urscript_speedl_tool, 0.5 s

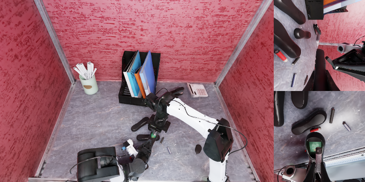R 111 761 352, -12 97 -20, 87 1 -49, 9. L 78 800 314, 47 13 87, 6 -99 11, 20. Camera 910, 1 76 65, 100 -1 0

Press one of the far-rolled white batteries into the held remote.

speedl(in_tool([0.004, 0.000, 0.011, 0.00, 0.01, -0.01]), a=5) # right
rq_move(255) # right
speedl(in_tool([0.000, 0.000, 0.000, 0.00, 0.00, 0.00]), a=5) # left
rq_move(255) # left
